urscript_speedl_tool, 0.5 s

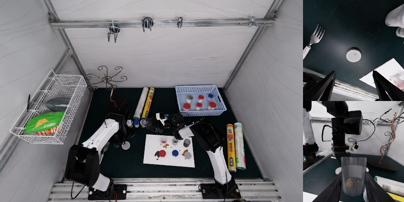R -27 765 425, -99 -11 -7, -7 -6 100, 45. L -174 819 340, 0 100 0, 81 0 58, 86. Camera 905, -1 78 62, 100 1 0

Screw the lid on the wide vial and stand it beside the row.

speedl(in_tool([0.000, 0.000, 0.000, 0.00, 0.00, 0.00]), a=5) # right
rq_move(168) # right
speedl(in_tool([-0.003, -0.004, 0.096, 0.00, 0.00, 0.00]), a=5) # left
rq_move(24) # left
